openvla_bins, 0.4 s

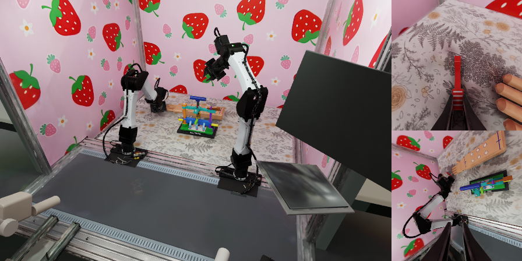R 55 -265 1220, -47 30 83, 63 78 8, 22. L -260 -145 1696, -15 14 98, 98 -13 17, 17. Camera 872, 0 -82 -58

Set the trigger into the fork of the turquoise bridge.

119 128 145 133 128 132 95 128 117 115 123 129 132 0
